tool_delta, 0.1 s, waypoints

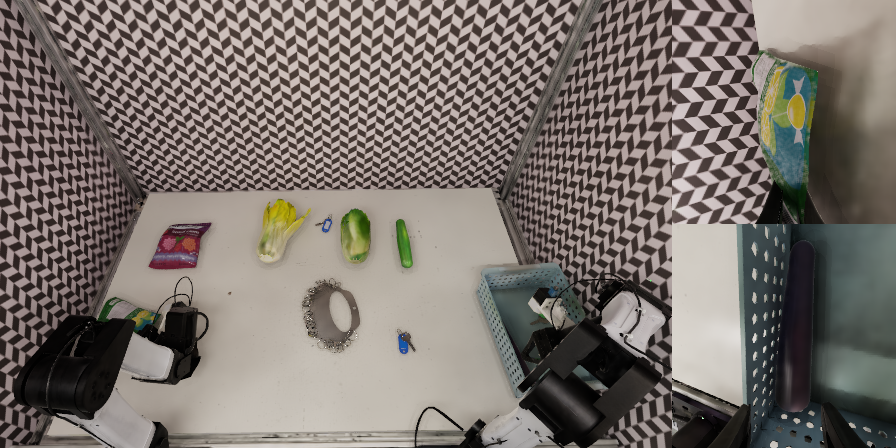R 409 788 295, -32 94 12, 94 30 17, 48. L -483 859 357, -87 35 35, 33 94 -14, 9. Camera 883, -1 77 64, 100 1 0

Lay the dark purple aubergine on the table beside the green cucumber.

R497506490492498500501 L501501500500499500495
